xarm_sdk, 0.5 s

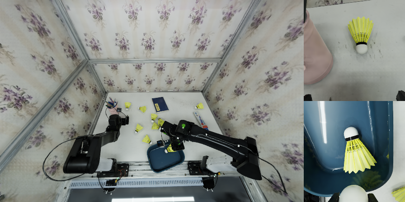R 122 -102 130, 0 -2 -100, 99 11 0, 28. L 380 300 78, 88 2 -47, -2 -100 -9, 89. Camera -58 53 791, 65 -2 -76, -2 -100 1
right.set_servo_cartesian([122.3, -101.9, 129.9, -179.9, 1.2, 96.1])
right.set_gripper_position(267)
left.set_servo_cartesian([379.6, 299.8, 77.6, -168.5, -61.4, -11.5])
left.set_gripper_position(850)

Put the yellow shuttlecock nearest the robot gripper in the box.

right.set_servo_cartesian([67.5, -84.4, 82.0, -179.6, 0.7, 102.6])
right.set_gripper_position(155)
left.set_servo_cartesian([379.7, 299.8, 77.7, -168.5, -61.5, -11.5])
